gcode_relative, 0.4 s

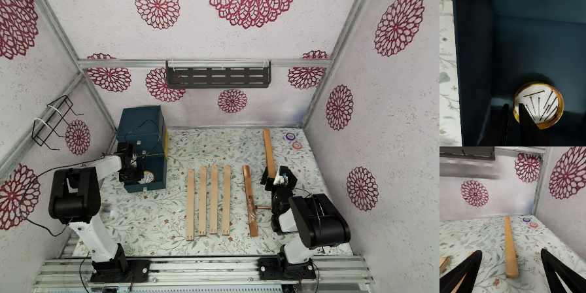R 350 -316 143, 98 -18 -7, -18 -98 1, 94. L 386 341 32, 26 6 -96, 21 -98 0, 15. Camera -111 -55 872, 64 -1 -77, -1 -100 0

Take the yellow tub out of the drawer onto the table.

T2 G91 G1 X-0.8 Y2.0 Z0.3 A0.0 B0.2 C1.0 S12.6
